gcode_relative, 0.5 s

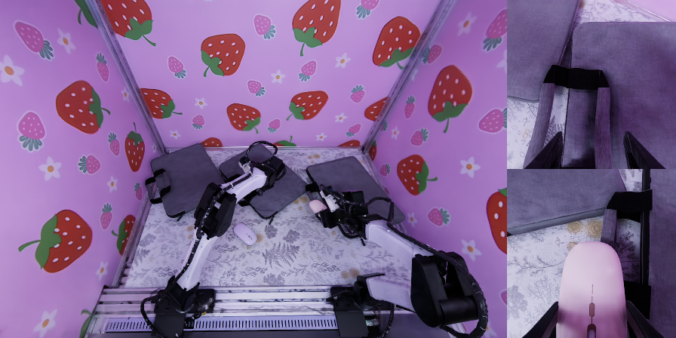R 299 -226 80, 56 32 -77, 42 -90 -6, 58. L 460 91 90, 55 44 -71, 61 -79 -2, 57. Camera -123 63 879, 64 0 -77, -1 -100 -1

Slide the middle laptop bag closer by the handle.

T1 G91 G1 X9.9 Y1.3 Z11.1 A0.2 B-3.3 C-0.2 S51.9
T2 G91 G1 X0.0 Y0.0 Z0.0 A0.0 B0.0 C0.0 S58.3
